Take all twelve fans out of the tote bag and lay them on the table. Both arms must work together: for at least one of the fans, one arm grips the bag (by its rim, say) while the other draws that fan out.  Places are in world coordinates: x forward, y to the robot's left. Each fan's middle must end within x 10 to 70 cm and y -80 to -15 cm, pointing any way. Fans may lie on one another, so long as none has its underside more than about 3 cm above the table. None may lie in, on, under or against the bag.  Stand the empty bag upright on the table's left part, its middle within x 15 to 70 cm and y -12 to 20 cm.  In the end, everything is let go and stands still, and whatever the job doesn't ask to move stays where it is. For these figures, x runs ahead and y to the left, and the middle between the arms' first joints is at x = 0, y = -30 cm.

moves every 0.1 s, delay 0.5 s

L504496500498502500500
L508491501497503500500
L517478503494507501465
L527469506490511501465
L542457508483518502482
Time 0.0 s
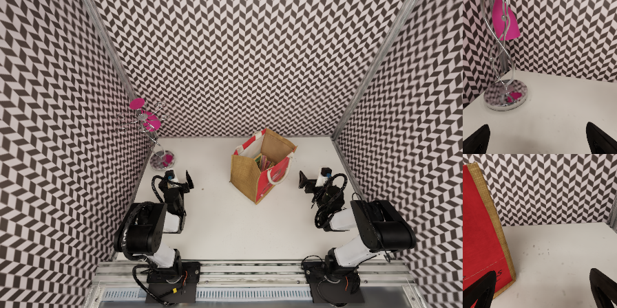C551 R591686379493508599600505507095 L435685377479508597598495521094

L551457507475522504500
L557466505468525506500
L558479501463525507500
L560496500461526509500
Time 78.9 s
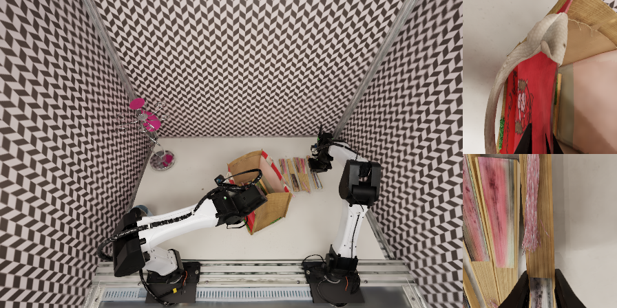C551 R608714396501599514600498502025 L507673343510571570575448542012

hold
hold
hold
hold
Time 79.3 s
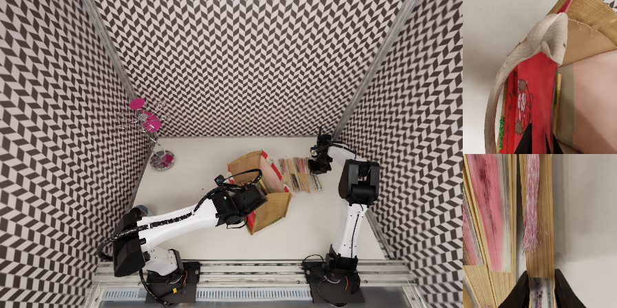C551 R608717395501599512600499502025 L507673343510571570575448542012

R500499500499501500514
R500499500499500500514
R500492500500500500512
R500485500
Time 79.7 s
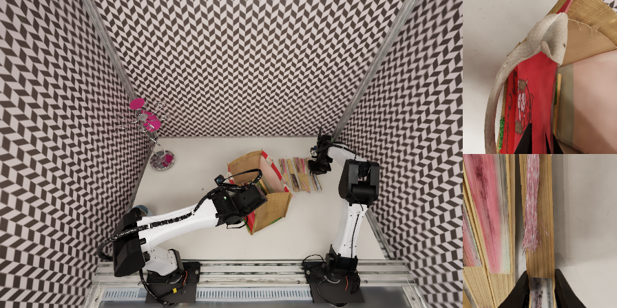C551 R608717395500599512600499502025 L507673343510571570575448542012

R496464498502499500500
R492445497504498500500
R479422489508496500500
R469403482513493500500
R456390474516491501500
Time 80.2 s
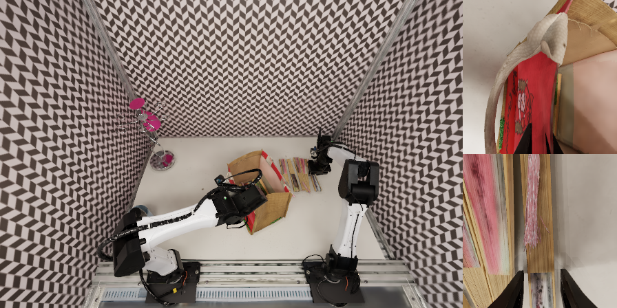C551 R608718394500599511600500501037 L507673343510571570575448542012

R450390467516489501500
R451400462514490502500
R454407463512490501500
R455411464512491501500
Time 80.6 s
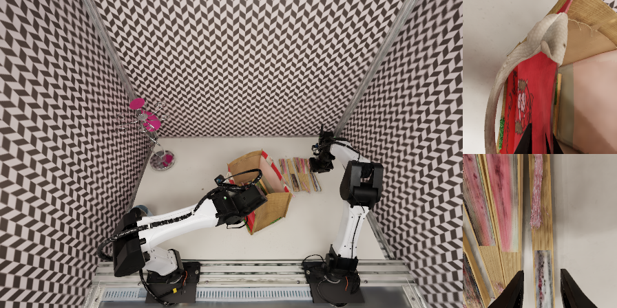C551 R605703392500599515600499503037 L507673343510571570575448542012

R455413463512491501500
R448433458508491502500
R442452455504491503500
R433477453499491503500
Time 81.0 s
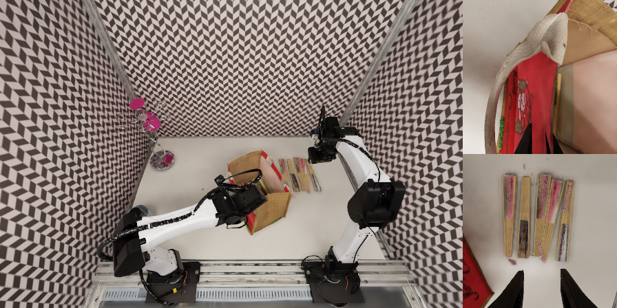C551 R589670384496595532599499515037 L507673343510571570575448542012

R429490455496491503500
R427495457496491503500
R427495460497492504500
R434507468496494503500
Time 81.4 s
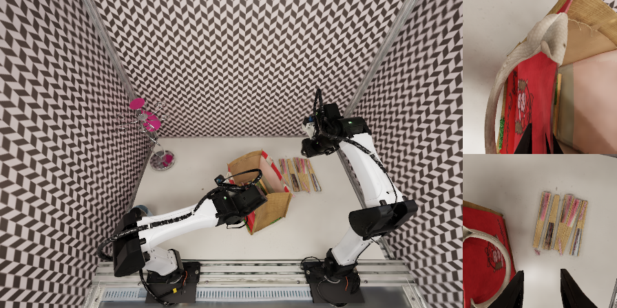C551 R570648375487590541596501528037 L507673343510571570575448542012

R441518473494496501500
R463544483491499495500
R478566492489501490500
R489579498489504489500
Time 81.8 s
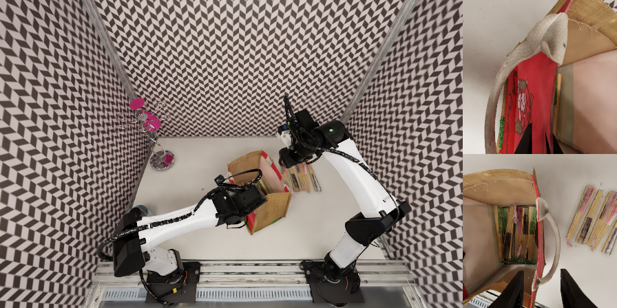C551 R543647360477592533590507543037 L507673343510571570575448542012

R489578504491506492500
R486568509496510498500
R480560511500513503500
R477555512503515506500
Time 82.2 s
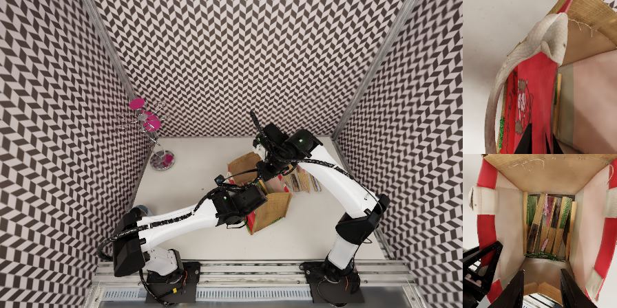C551 R528660350480596519587509548037 L507673343510571570575448542012

R474554512503515507500
R476541511504513506500
R479530510504510506500
R484512508504506505500
